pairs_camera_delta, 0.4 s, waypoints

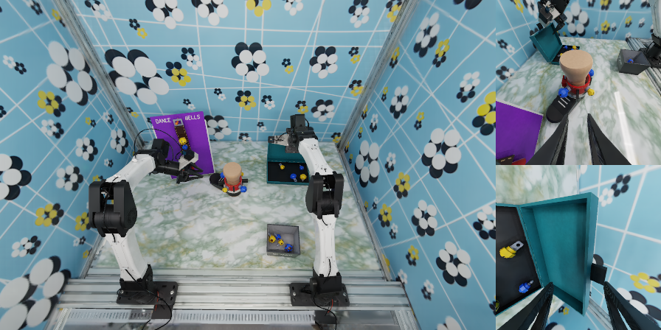R 208 -117 1023, 1 -8 100, 4 -100 -8, 69. L -202 36 885, 87 21 44, 13 76 -63, 27. Camera 880, 0 -63 -78

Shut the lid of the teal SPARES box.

R: position x=+4 y=-21 z=-3 rotation rx=+4.9 ry=+1.4 rz=+0.0 grip=+1 | L: position x=+1 y=+2 z=+1 rotation rx=-0.5 ry=-0.2 rz=+0.1 grip=+1
